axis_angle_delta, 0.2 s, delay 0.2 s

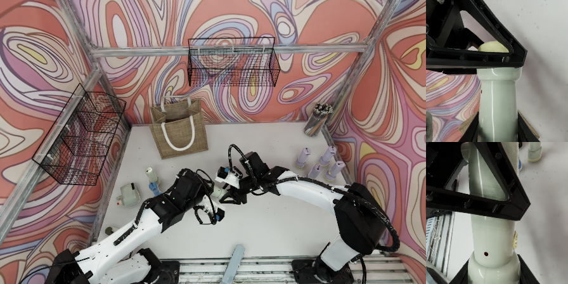R 236 41 135, -10 79 -61, 95 -11 -30, 45. L 256 93 173, 62 -46 -64, -36 56 -75, 36. Camera -94 65 882, 63 1 -78, -1 -100 -2

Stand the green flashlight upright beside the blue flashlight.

right position: 0.0 -0.2 0.2; rotation: 0.61 0.22 0.76 0.1; gripper: 6.4
left position: 0.0 0.0 -0.1; gripper: 0.0
